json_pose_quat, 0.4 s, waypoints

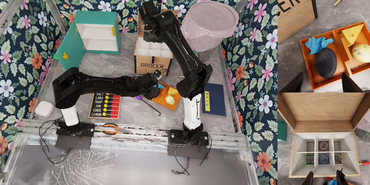R 423 -87 289, 60 -5 -80, -6 -100 2, 34. L 236 -91 93, 49 -42 -77, -67 -75 -2, 62. Camera -197 -49 878, 46 3 -89, 7 -100 0
{"right": {"position": [0.423, -0.087, 0.289], "rotation": [0.016, 0.948, -0.024, 0.317], "gripper": 0.034}, "left": {"position": [0.236, -0.091, 0.093], "rotation": [0.114, 0.878, -0.338, 0.320], "gripper": 0.062}}

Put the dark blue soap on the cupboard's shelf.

{"right": {"rotation": [0.017, 0.948, -0.023, 0.316]}, "left": {"position": [0.234, -0.101, 0.050], "rotation": [0.111, 0.882, -0.365, 0.276]}}
